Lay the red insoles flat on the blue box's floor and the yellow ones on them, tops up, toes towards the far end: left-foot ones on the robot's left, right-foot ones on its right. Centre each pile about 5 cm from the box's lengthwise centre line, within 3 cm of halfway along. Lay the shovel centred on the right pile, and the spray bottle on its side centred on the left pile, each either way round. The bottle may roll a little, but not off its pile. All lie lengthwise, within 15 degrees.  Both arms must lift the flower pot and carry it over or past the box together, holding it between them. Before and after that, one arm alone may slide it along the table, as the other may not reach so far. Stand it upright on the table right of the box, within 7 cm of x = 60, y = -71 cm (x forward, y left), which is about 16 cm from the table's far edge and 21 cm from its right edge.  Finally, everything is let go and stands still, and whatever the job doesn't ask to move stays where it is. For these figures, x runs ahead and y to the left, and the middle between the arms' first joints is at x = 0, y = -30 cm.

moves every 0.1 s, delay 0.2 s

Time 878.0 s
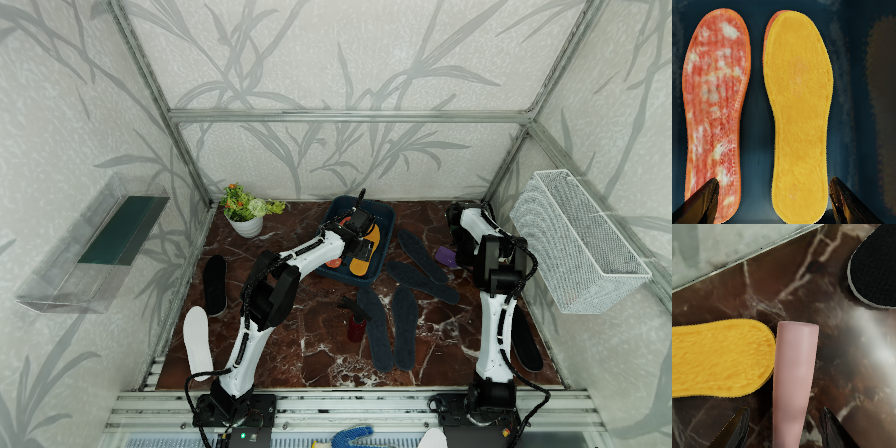C550 R618723380549585480461500408049 L513708392516585550594502466073

L479469484511505495500
R500498500 L481463486513506493500
R500497500 L479466481513506493500
R500497500 L479466479513507493500
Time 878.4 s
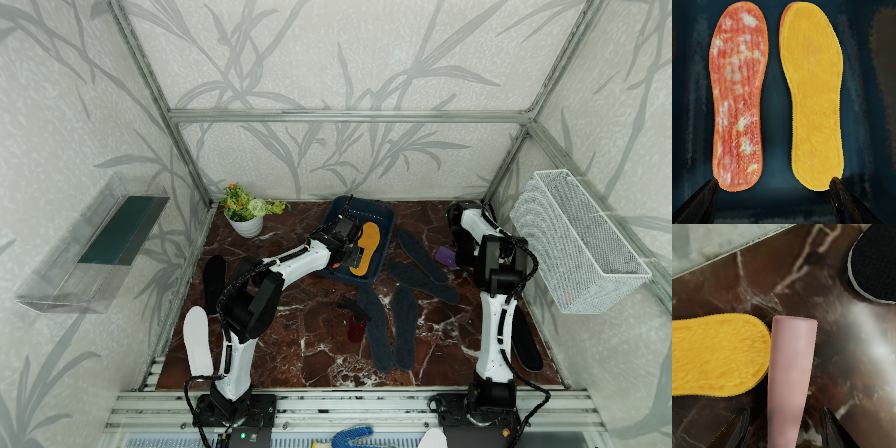C550 R618723380547586479461499408049 L503707384517583553593504464073

R500497500 L480467479514507493500
R500497500 L478470476513507493500
R500497501 L488473486511506494500
R500496501 L489474484511506494500
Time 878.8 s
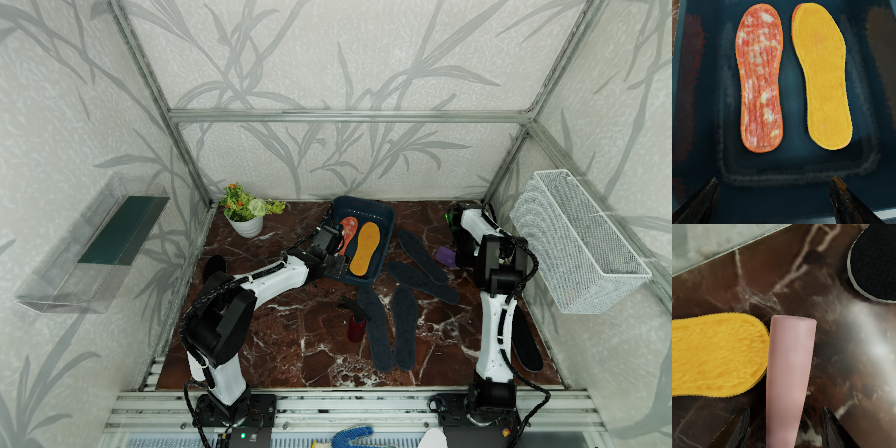C550 R618724379547586479461498408049 L493702375521578559592504462073

R500497501 L488476481512506494500
R500497501 L480479470511506494500
R500497501 L487478480510506495500
R500497501 L490476481511505494500
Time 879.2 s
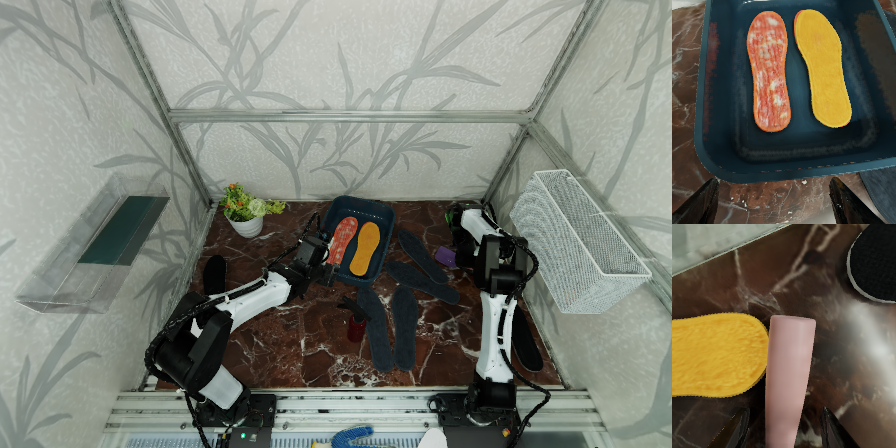C550 R618724379547586479461498408049 L486700367525573564592503460073

R500497501 L491479476512506494500
R500498501 L485484465512506494500
L491483476510505495500
L497482476511505495500
